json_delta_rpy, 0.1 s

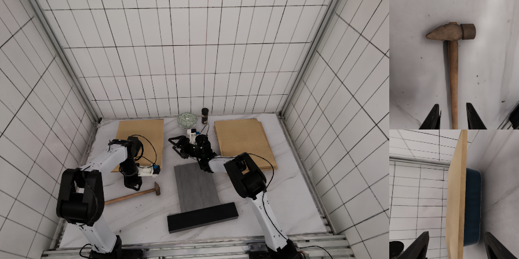R 490 121 94, 42 90 -14, 5 -18 -98, 71. L 274 264 76, -14 -5 -99, -95 -29 15, 31. Camera -113 1 919, 65 1 -76, 2 -100 0

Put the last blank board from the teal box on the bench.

{"right": {"position": {"x": -0.3, "y": 2.9, "z": -0.6}, "rotation": {"roll": 0.3, "pitch": 0.1, "yaw": 0.1}, "grip": 0.78}, "left": {"grip": 0.34}}
